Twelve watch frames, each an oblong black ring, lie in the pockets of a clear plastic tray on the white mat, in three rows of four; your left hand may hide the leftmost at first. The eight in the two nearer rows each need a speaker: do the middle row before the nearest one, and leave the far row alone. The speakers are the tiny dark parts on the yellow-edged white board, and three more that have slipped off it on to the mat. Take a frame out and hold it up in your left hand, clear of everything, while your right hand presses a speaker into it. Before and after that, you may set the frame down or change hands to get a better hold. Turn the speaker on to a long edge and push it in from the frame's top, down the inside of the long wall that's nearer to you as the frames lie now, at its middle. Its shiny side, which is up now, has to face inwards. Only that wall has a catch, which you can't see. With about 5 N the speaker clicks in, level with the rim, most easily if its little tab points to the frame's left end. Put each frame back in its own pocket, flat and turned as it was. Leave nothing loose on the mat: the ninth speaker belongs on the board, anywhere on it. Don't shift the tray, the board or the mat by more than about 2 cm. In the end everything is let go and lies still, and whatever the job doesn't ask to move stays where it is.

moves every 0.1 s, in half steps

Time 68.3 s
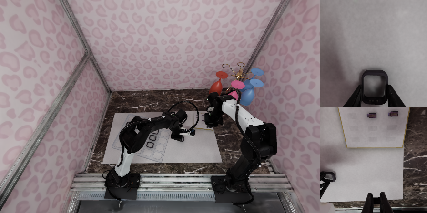C553 R570694354492600496598508484012 L527716346532594489478497403037

hold
hold
L498500498500500500514
L498500498500500500510
L500500500500500500505
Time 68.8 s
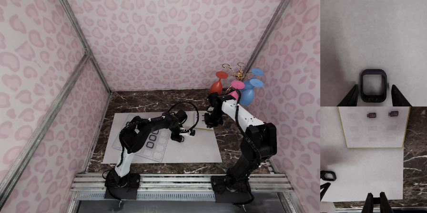C553 R570694354492600496598508484012 L527717345532594489478496403048

hold
L502496502
L502496502
L502496502
L502486502500500500510
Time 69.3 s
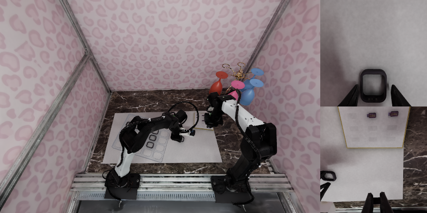C553 R570694354492600496598508484012 L527717345532594489478496403049

L502476502500500500510
L503472504503490493525
L503470504508480488519
L503470504510468481510
